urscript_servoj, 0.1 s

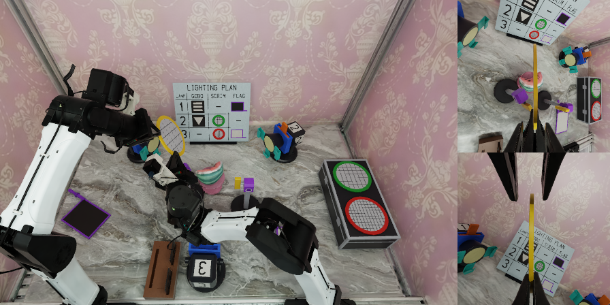R joints 62 119 73 59 54 -40, 364 103 261, 98 14 14, 5 -86 50, 4. L joints -15 98 120 -74 16 -32, 377 152 341, 49 -41 -77, 5 -86 50, 22. Camera -127 -39 879, 63 -1 -77, -1 -100 1
servoj([1.0881, 2.0722, 1.2686, 1.0380, 0.9391, -0.7008]) # right
rq_move(245) # right
servoj([-0.2636, 1.7093, 2.0897, -1.2990, 0.2707, -0.5521]) # left
rq_move(195) # left

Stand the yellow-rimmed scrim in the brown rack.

rq_move(255) # right
servoj([-0.2725, 1.7226, 2.0642, -1.2379, 0.2516, -0.5708]) # left
rq_move(194) # left
